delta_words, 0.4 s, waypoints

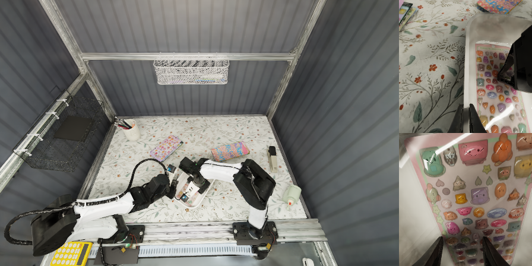R -7 856 333, -4 100 8, -76 -8 65, 48. L -122 810 339, 45 65 61, 85 -11 -51, 6. Camera 876, 0 77 64, 100 0 0

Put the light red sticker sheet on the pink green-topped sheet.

R left 10 up 4 away 7 tipaway 1 cw 2 tipleft 3 close 1 L right 0 tipaway 0 close 6
